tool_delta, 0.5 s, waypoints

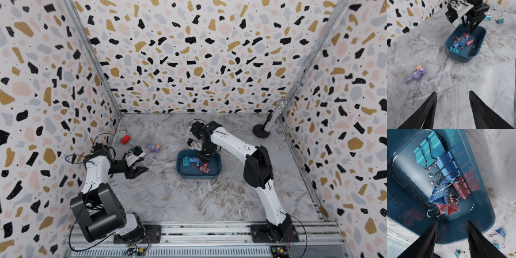R 85 805 461, 3 100 0, 53 -2 85, 48. L -225 737 387, 70 59 40, 50 0 -87, 59. Camera 891, 1 77 64, 100 -2 0

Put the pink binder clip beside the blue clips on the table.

R504501537502503499501 L500500500500500500501
